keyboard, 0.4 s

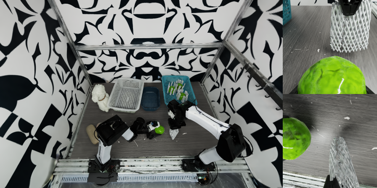R 217 792 336, -9 99 -7, 98 10 17, 2. L 123 859 350, 93 33 14, 14 1 -99, 67. Camera 907, 0 78 63, 100 0 0

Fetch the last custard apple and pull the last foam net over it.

R> f10 x2 L> r1 x11
